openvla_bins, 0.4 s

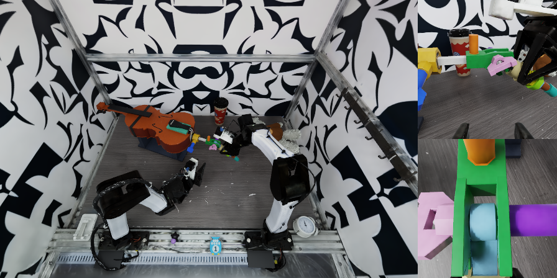R 71 51 914, -61 34 72, 33 -72 62, 34. L -40 113 852, 49 -69 52, 87 40 -28, 35. Camera 897, 1 -61 -79

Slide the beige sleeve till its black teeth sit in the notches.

128 128 128 128 128 128 88 128 128 128 128 128 128 101
